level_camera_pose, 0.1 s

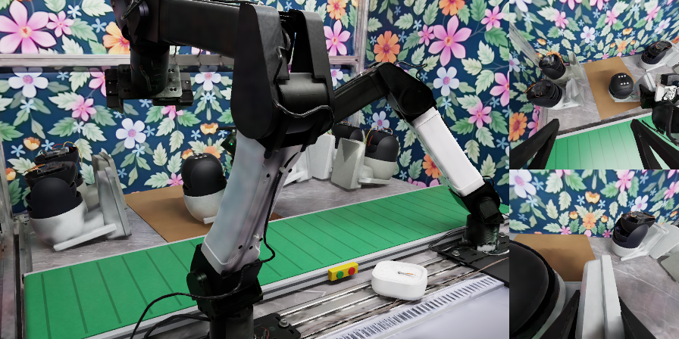R -16 285 998, -24 35 91, 93 -19 31, 41. L -196 98 785, -22 58 78, 96 0 28, 96. Camera 411, 0 27 96, 100 -1 0
R496571500476535591593481531041 L451524446478558578596500528096

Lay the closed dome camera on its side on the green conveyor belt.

R496570500476534591593481531000
